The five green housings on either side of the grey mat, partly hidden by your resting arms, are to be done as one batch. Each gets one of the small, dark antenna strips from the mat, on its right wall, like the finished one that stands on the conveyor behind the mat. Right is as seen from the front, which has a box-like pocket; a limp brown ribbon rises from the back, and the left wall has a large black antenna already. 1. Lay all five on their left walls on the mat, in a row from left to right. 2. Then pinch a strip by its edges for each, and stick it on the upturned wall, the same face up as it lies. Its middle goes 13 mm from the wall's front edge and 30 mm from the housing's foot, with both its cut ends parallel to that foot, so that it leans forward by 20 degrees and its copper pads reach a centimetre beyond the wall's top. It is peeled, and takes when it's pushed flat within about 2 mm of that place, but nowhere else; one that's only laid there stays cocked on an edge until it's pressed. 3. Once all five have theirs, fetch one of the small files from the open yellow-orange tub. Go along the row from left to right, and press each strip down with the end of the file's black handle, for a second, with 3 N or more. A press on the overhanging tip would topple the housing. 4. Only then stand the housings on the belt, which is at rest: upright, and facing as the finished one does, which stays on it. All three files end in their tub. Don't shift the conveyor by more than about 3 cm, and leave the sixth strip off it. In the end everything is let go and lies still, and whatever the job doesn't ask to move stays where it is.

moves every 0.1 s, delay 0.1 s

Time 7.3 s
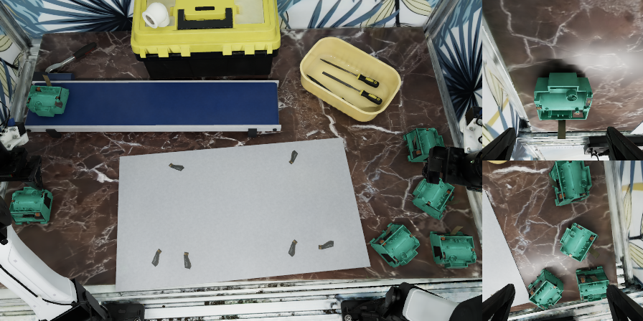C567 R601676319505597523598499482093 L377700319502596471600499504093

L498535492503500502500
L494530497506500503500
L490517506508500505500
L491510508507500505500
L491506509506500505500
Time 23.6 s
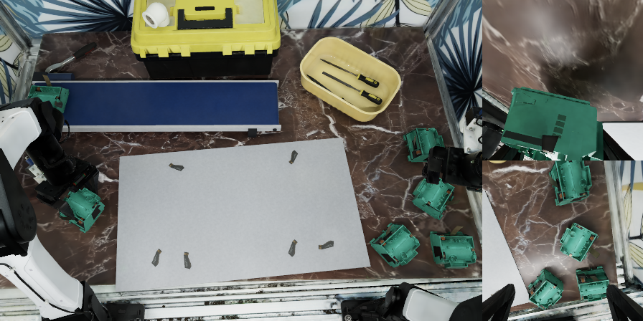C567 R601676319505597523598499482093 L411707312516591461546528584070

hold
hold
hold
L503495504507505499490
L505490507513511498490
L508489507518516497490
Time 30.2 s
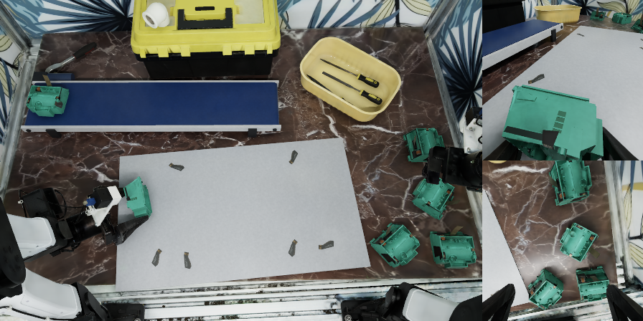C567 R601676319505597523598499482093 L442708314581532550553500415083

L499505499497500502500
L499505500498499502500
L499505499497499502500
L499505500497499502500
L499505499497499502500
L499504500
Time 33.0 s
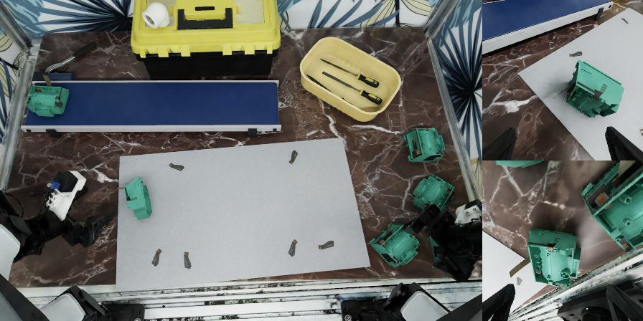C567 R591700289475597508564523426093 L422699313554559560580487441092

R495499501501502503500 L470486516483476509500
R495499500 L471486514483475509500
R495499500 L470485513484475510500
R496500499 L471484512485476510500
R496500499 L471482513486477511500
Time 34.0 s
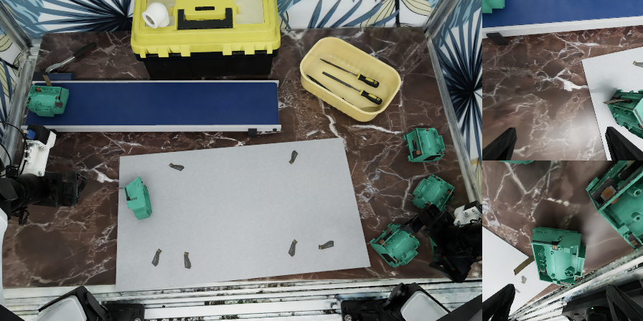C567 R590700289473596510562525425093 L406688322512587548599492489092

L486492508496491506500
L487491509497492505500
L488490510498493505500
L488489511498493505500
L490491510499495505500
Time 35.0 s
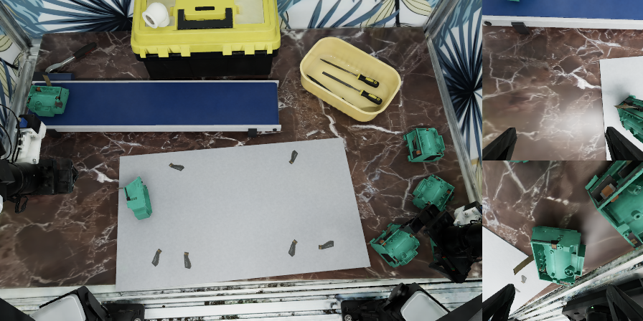C567 R590700289473596510561525425093 L401686323501592540600497502092

L496494508502500502500
L497496506
L498498504
L499499502
L499499502
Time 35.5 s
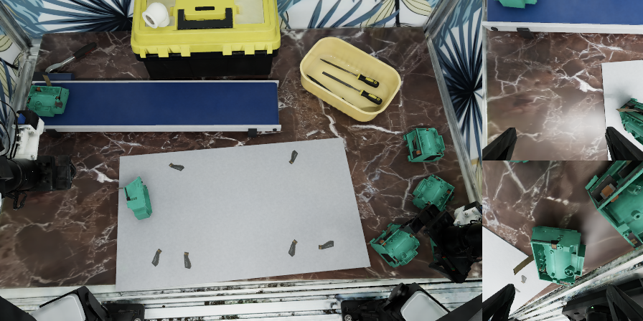C567 R590700289473596510561525425093 L400685325500591541600499503092

L499499502
L499499502
hold
hold
hold
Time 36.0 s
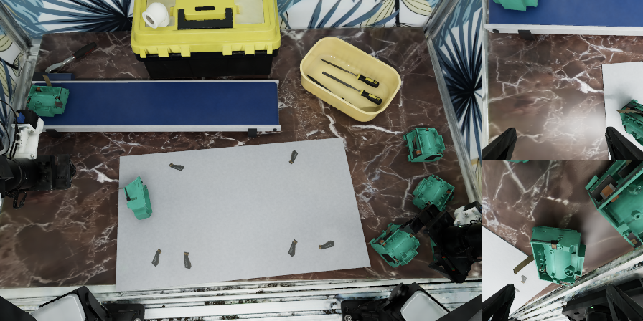C567 R590700289473596510561525425093 L400685325499591542600499503092

hold
R498513505501500499500
R496526510502500498500
R492534509501500498500
R492534510502500498500
R497525510503501498494
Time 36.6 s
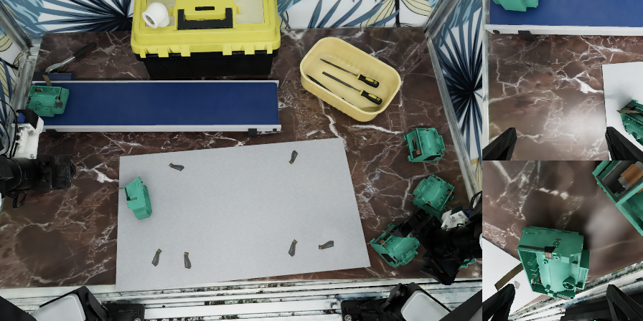C567 R586708288471596507562524426093 L400685325499591542600500502092

R500518510503501498494
R502509510503501498492
R501505509503501498495
R501503507503501499493
R500502506502501499495
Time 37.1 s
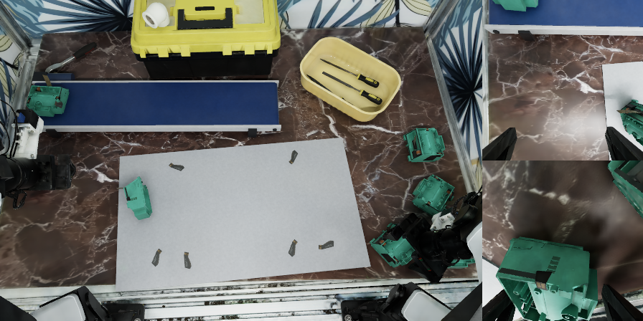C567 R585713289472596507563524426083 L400685325499591542600500502092

R500501505502501500493
R500501505502501500495
R500501505501501500493
R500501504501501500495
R500501503501500500493
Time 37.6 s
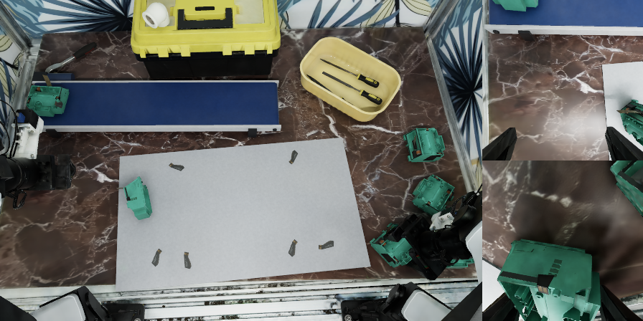C567 R585714290472596508562525426073 L400685325499591542600500502092

R501501502501500499495
R501501501500500499488
R501501501500500499488
R501501501500500499489
hold
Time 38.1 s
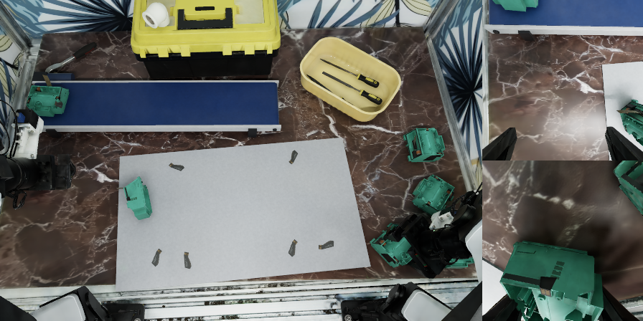C567 R585714290472596509562525425070 L400685325500591542600499502092

hold
R503485507
R505470512
R505470512
R504478506
R498491497
R496495494498500502490
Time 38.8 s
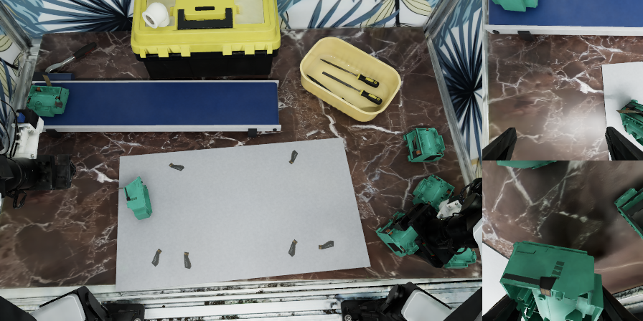C567 R587708295474596511562525426070 L400685325500591542600499502092

R498495496
R499495497
R500495498
R500496500
R501497502
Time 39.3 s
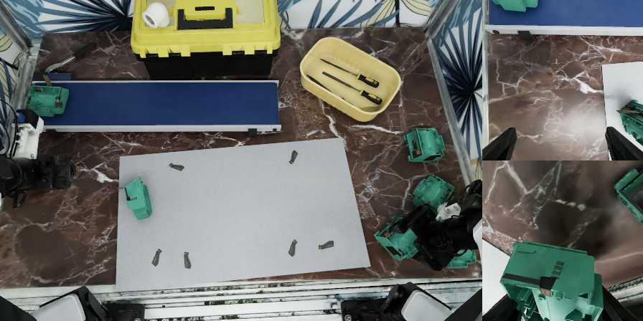C567 R586707293472596508562524425070 L400685325500591542600499502092

R502498503
R502499502
R501500502
R500500501
hold
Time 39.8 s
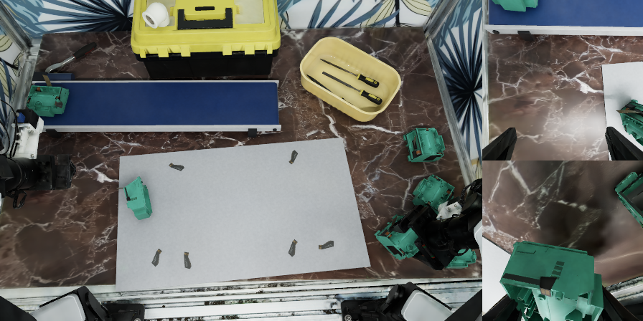C567 R586706293472596509562525426070 L400685325500591542600499502092

R489496507505502496490
R477493513510504491490
R465494515514503489490
R461499512514503489490
R476504509509507493490
R479505512510508492490
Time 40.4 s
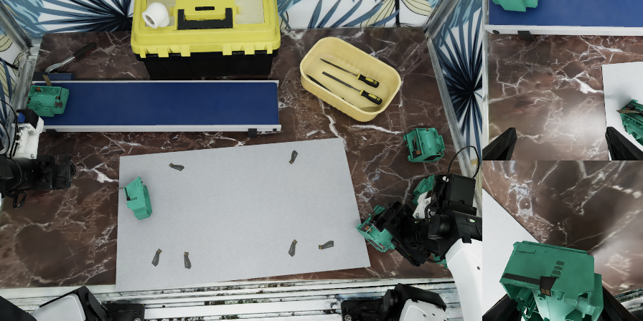C567 R573703296480595523571530437070 L400685325500591542600499502092

R479504516513508491490
R470502519516504489490
R469499522519505490490
R470497526521507491490
R470497528522508491490
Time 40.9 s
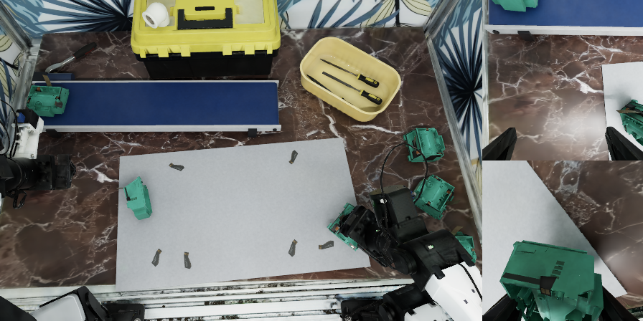C567 R558703298485592536579533448069 L400685325500591542600499502092

R478497526520509493490
R477496526521508494490
R473494525522506494490
R469493523522504494490
R465491524522502494490
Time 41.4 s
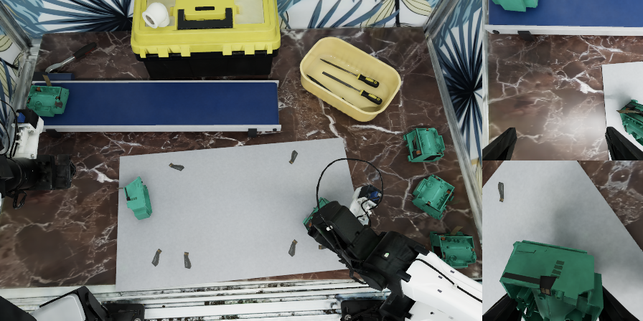C567 R543705301493586550587530460069 L400685325500591542600499502092

R461487527524502495490
R461483527524501497490
R459483526525500497490
R459484524525500496490
R461486522523500495490
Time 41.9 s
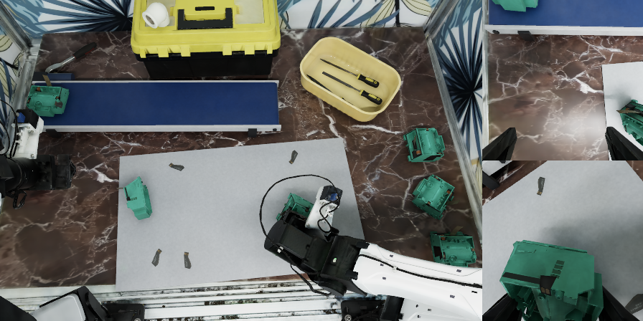C567 R530705304497578563592526471069 L400685325500591542600499502092

R460486522524499495490
R460485522524499495490
R462486520524499494490
R461486519524498494490
R460486518524497493490
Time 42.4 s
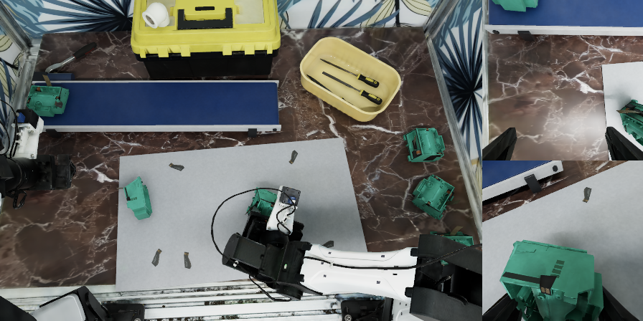C567 R513705308498565576596522484069 L400685325500591542600499502092

R462486517523497493490
R461486516523497493490
R460486515523497493490
R462487514522497493490
R461488513522497493490
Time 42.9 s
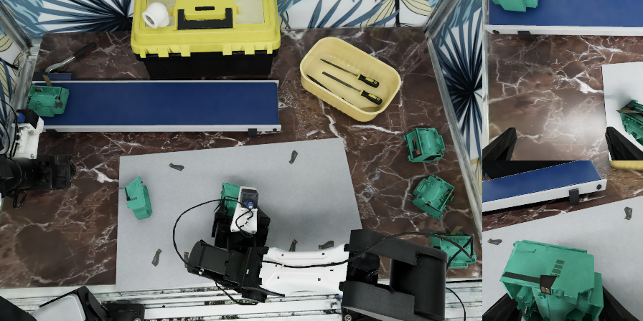C567 R496705312496550587599514496069 L400685325500591542600499502092

R460487513522497493490
R464487512521498494490
R467488510520499495490
R473489509519500496490
R476490507517501497490
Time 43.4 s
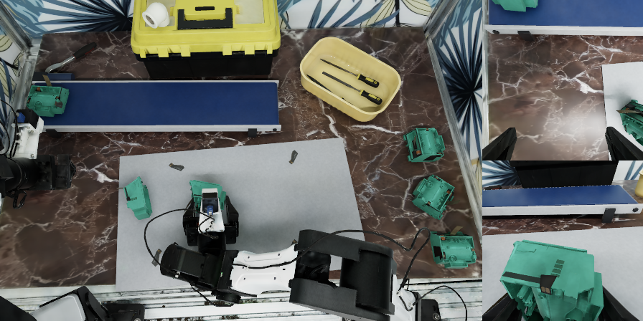C567 R480705316492534594600504507069 L400685325500591542600499502092

R481490505515501499490
R487493504512502500490
R492496502510503501490
R495499501509503501490
R496501501508503502490
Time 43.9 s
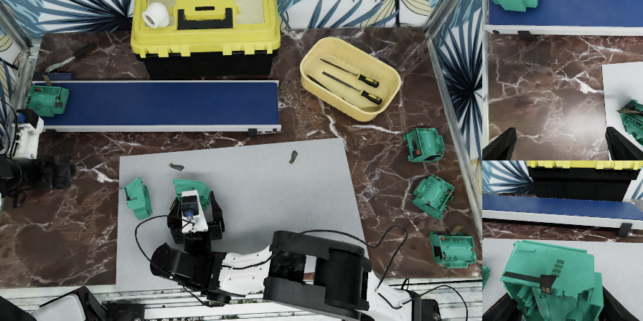C567 R473705318489524596599497512069 L400685325500591542600499502092

R497502500507503502490
R497502500507504503490
R497501500506504503490
R500499499505504503490
R502498499505504504490
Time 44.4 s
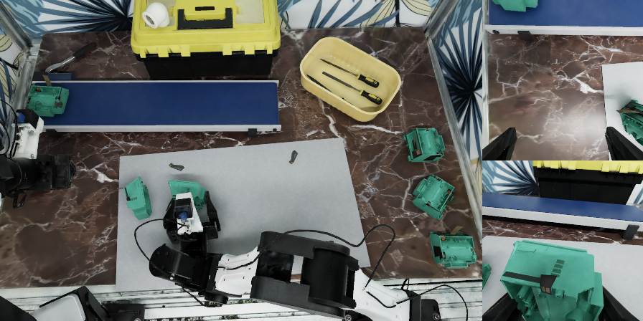C567 R470708319489521597599494513069 L400685325500591542600499502092

R504497498504504504490
R504498498504504504490
R505499498504504504490
R505499498504504504490
R504500498503504503490
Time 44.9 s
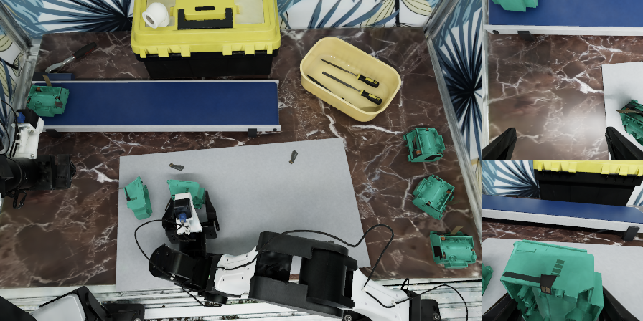C567 R470707319489519597599496512069 L400685325500591542600499502092

R504500499502503502490
R503500499
hold
hold
R500502500
